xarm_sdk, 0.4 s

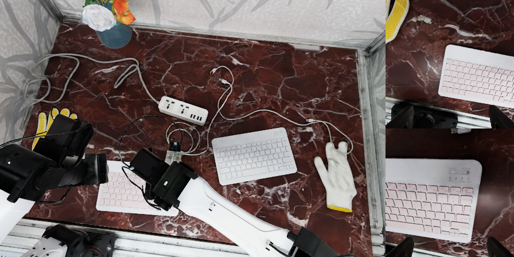R 176 69 72, -1 15 -99, 6 -99 -15, 79. L 190 266 159, 12 5 -99, 24 -97 -2, 79. Camera 141 2 777, 29 3 -96, 12 -99 0
right.set_servo_cartesian([176.0, 69.5, 71.9, -171.4, 0.1, 3.2])
right.set_gripper_position(723)
left.set_servo_cartesian([189.5, 265.5, 159.2, -178.8, -7.2, 13.9])
left.set_gripper_position(719)

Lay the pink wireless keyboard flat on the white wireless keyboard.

right.set_gripper_position(731)
left.set_servo_cartesian([184.7, 247.3, 111.1, -186.7, -3.1, 6.7])
left.set_gripper_position(725)
